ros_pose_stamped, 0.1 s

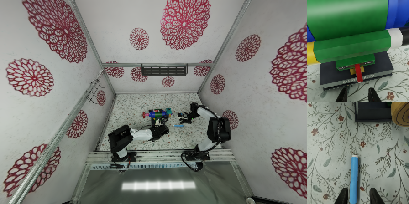R 281 -213 85, 1 58 -81, 100 0 1, 27. L 249 11 73, 77 -13 -63, -17 -99 -1, 27. Camera -137 65 878, 65 -1 -76, -2 -100 0
right_pose: {position: {x: 0.2806, y: -0.2134, z: 0.0850}, orientation: {x: -0.674, y: -0.673, z: -0.218, w: 0.213}}
right_gripper: {position: 0.0272}
left_pose: {position: {x: 0.2488, y: 0.0107, z: 0.0731}, orientation: {x: 0.898, y: -0.080, z: 0.431, w: 0.032}}
left_gripper: {position: 0.0271}

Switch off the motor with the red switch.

right_pose: {position: {x: 0.2807, y: -0.2133, z: 0.0851}, orientation: {x: -0.674, y: -0.673, z: -0.218, w: 0.213}}
right_gripper: {position: 0.0278}
left_pose: {position: {x: 0.2487, y: 0.0107, z: 0.0730}, orientation: {x: 0.899, y: -0.079, z: 0.431, w: 0.032}}
left_gripper: {position: 0.0277}
